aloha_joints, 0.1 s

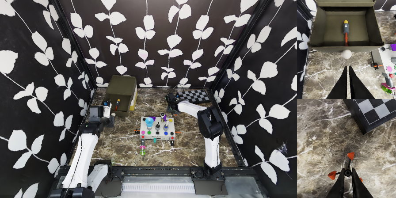R joints 27 120 85 -33 21 42, 450 -151 47, 46 -17 -87, -34 -94 0, 16. L joints 3 55 51 -45 6 7, 274 300 205, 65 -8 -76, -11 -99 1, 6. Camera -118 68 886, 63 -1 -77, 0 -100 1
[0.044, 0.957, 0.883, -0.791, 0.101, 0.116, 0.06, 0.479, 2.098, 1.479, -0.576, 0.365, 0.730, 0.17]

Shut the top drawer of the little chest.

[0.051, 0.953, 0.833, -0.754, 0.095, 0.122, 0.06, 0.479, 2.098, 1.479, -0.576, 0.365, 0.731, 0.07]
